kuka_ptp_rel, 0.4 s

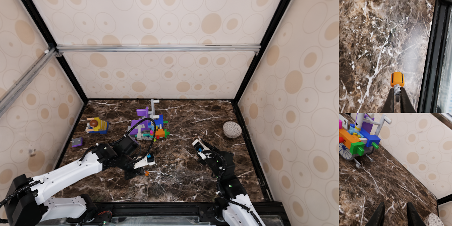R joints 15 32 16 3 -7 -36, 268 -213 198, 90 36 -22, 43 -72 55, 33. L joints -46 75 53 -49 21 28, 151 66 128, -3 -48 -88, -97 -19 13, 9. Camera -109 -58 888, 64 -1 -77, 0 -100 1

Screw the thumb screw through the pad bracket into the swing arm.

R: PTP_REL {A1 2.42, A2 14.19, A3 -4.46, A4 26.13, A5 -17.97, A6 -23.26}
R: GRIP(33.7)
L: PTP_REL {A1 10.18, A2 1.68, A3 -1.91, A4 14.56, A5 21.05, A6 16.21}
L: GRIP(3.1)
